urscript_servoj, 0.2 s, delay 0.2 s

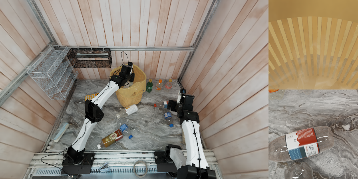R joints -12 55 53 -40 1 0, 289 -368 223, 72 -16 -67, -22 -98 0, 94. L joints -35 145 151 -39 -14 -7, 576 -45 234, 81 -27 -52, -33 -94 -2, 38. Camera -125 -57 882, 64 -2 -77, -2 -100 1
servoj([-0.2019, 0.9624, 0.9211, -0.6942, 0.0242, 0.0084]) # right
rq_move(2) # right
servoj([-0.6083, 2.5248, 2.6337, -0.6764, -0.2382, -0.1261]) # left
rq_move(152) # left

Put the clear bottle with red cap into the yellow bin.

rq_move(0) # right
servoj([-0.6082, 2.5273, 2.6430, -0.6743, -0.2385, -0.1249]) # left
rq_move(95) # left
